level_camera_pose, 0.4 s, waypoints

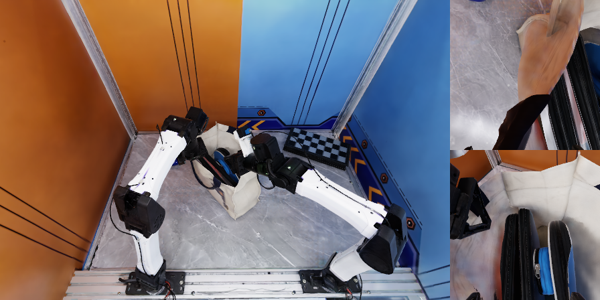R 25 588 476, -59 49 64, 79 20 58, 62. L -131 643 516, -5 95 32, 93 -8 37, 60. Camera 879, -1 76 65, 100 1 0
R506647369441549564579520558062 L467661379495595532593492537060

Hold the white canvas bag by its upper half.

L467661379495595532593492537018
